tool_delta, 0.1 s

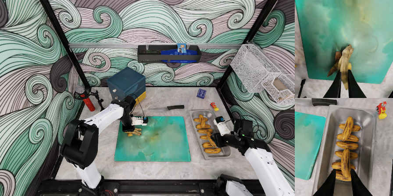R 384 690 299, -12 85 52, 98 1 21, 36. L -96 727 364, 17 99 0, 12 -2 -99, 15. Camera 799, 0 76 65, 100 0 0

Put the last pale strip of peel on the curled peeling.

R500500500500500500501 L497496504501500498485
